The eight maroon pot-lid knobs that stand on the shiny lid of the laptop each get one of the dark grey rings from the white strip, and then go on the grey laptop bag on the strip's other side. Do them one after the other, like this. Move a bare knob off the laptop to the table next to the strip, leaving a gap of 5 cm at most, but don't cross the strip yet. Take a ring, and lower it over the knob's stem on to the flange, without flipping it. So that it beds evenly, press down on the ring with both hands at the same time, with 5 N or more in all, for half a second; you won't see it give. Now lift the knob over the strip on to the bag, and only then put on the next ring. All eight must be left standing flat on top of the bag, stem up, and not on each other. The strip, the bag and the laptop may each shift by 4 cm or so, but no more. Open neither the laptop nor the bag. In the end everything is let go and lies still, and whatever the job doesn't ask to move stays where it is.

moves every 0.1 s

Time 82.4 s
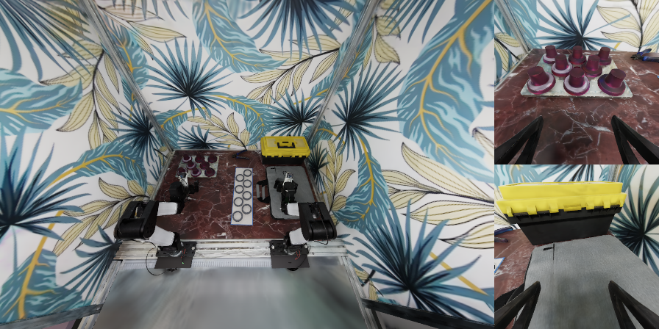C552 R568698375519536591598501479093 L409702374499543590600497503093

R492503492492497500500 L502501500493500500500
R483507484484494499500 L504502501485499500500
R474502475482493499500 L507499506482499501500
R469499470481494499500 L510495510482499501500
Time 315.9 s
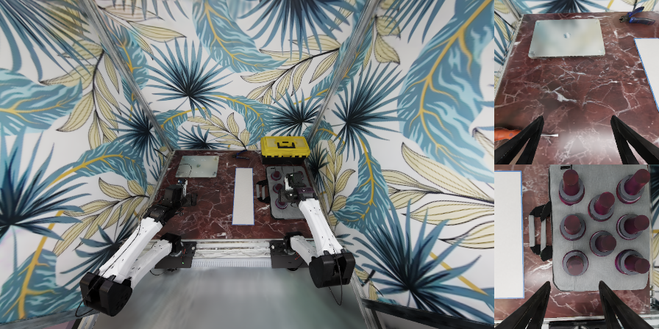C552 R559684338501592540600500498070 L419687341500573568600501499092

R498487483498498501510
R498488486
R498490488
R498491490
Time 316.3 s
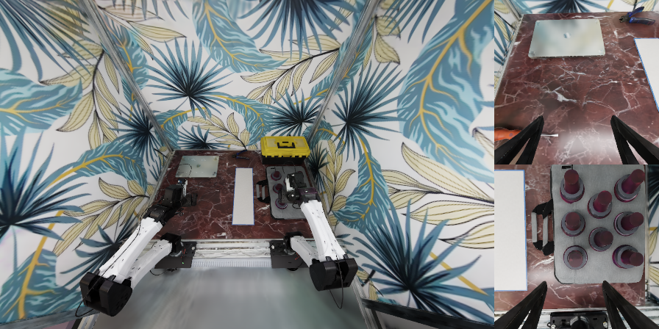C552 R559680335500592539600500499075 L419687341500573568600501499092

R498492491
R498492491499498500518
R497492490499498500518
R497494492499498500509
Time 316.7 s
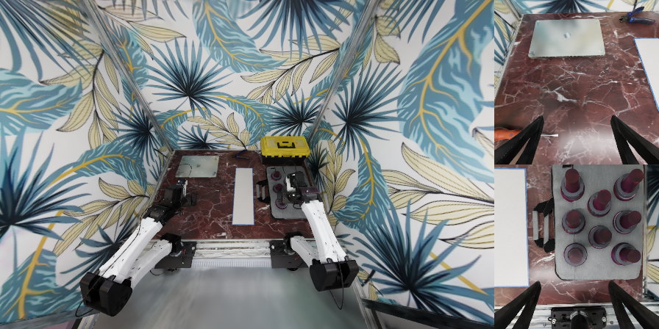C552 R559678334500593538600500499093 L419687341500573568600501499092

R498496493
R499498495
R498498496
R498498496
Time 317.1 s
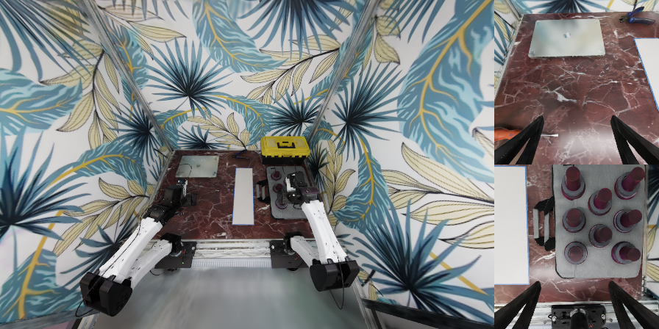C552 R559678333500593537600500500093 L419687341500573568600501499092

R498497497
R499498497
R499498498
hold
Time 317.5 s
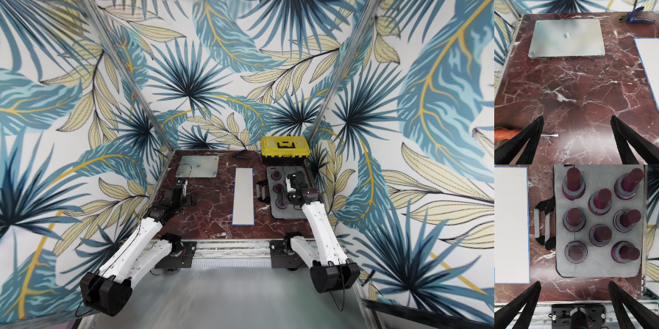C552 R559677332500593538600500500093 L419687341500573568600501499092

hold
hold
hold
hold
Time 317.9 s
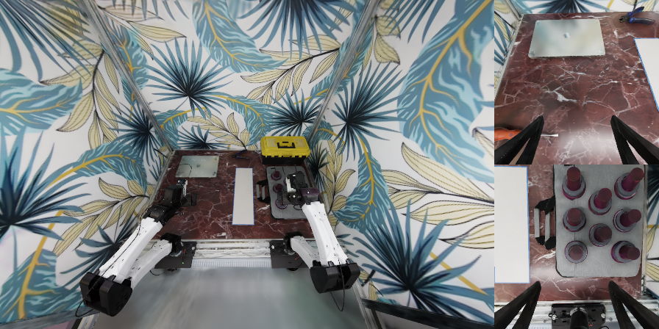C552 R559677332500593538600500500093 L419687341500573568600501499092

hold
hold
hold
hold
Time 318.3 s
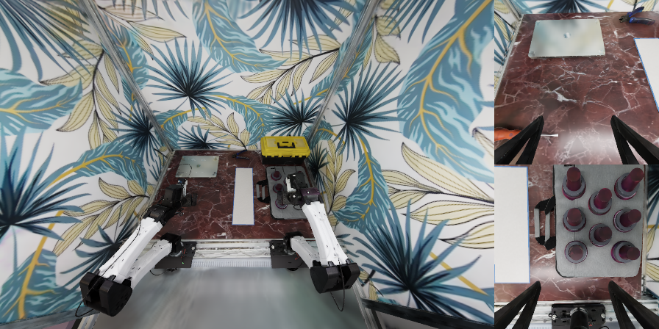C552 R559677332500593538600500500093 L419687341500573568600501499092

hold
hold
hold
hold
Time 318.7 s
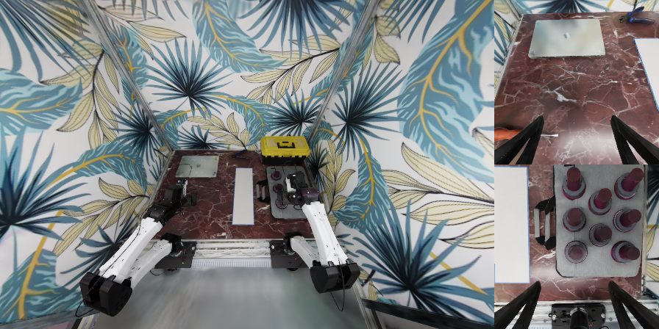C552 R559677332500593538600500500093 L419687341500573568600501499092

done
